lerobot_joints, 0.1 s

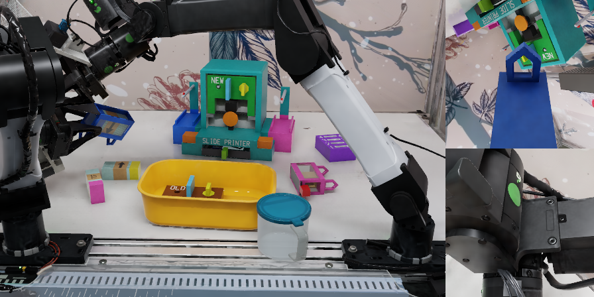R joints 69 129 123 -31 -34 -55, 136 293 224, -29 82 -49, 73 52 45, 41. L joints 32 49 13 -11 80 -107, 216 247 141, 64 -76 -13, 73 53 43, 34. Camera -704 -27 467, 93 2 -37, 3 -100 0
{"right_j1.pos": 68.7, "right_j2.pos": 129.1, "right_j3.pos": 123.2, "right_j4.pos": -30.9, "right_j5.pos": -34.4, "right_j6.pos": -54.7, "right_grip.pos": 43, "left_j1.pos": 31.9, "left_j2.pos": 49.3, "left_j3.pos": 12.7, "left_j4.pos": -10.8, "left_j5.pos": 79.5, "left_j6.pos": -107.3, "left_grip.pos": 36}

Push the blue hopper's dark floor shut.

{"right_j1.pos": 68.7, "right_j2.pos": 129.8, "right_j3.pos": 124.5, "right_j4.pos": -32.7, "right_j5.pos": -34.8, "right_j6.pos": -55.2, "right_grip.pos": 5, "left_j1.pos": 31.9, "left_j2.pos": 49.6, "left_j3.pos": 13.0, "left_j4.pos": -11.3, "left_j5.pos": 79.7, "left_j6.pos": -106.7, "left_grip.pos": 21}
